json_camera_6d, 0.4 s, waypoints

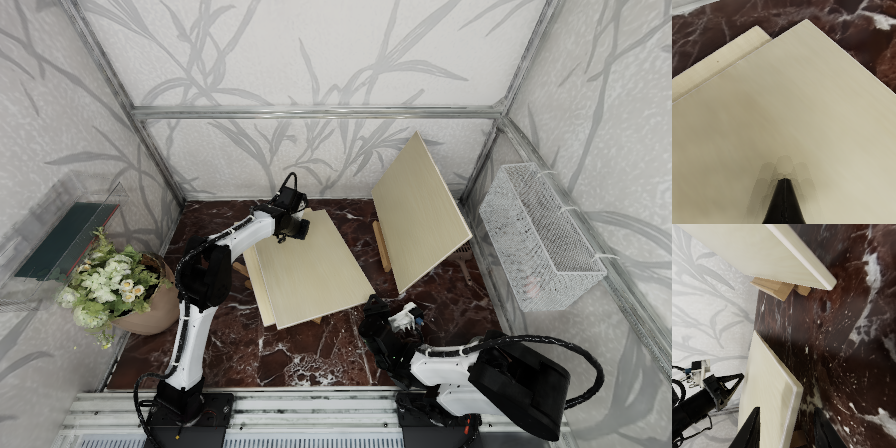R 110 224 846, -5 -47 88, 23 86 47, 36. L -126 23 1031, 18 17 97, 95 23 -22, 0. Camera 880, 0 -64 -77
{"right": {"position": [0.110, 0.224, 0.846], "rotation": [0.973, -0.221, -0.066, 0.226, 0.855, 0.467], "gripper": 0.036}, "left": {"position": [-0.126, 0.023, 1.031], "rotation": [0.263, -0.957, 0.121, 0.948, 0.233, -0.218], "gripper": 0.000}}

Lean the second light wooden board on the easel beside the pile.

{"right": {"position": [0.114, 0.236, 0.827], "rotation": [0.973, -0.218, -0.077, 0.228, 0.853, 0.470], "gripper": 0.036}, "left": {"position": [-0.096, 0.001, 1.052], "rotation": [0.324, -0.944, -0.059, 0.904, 0.328, -0.275], "gripper": 0.000}}
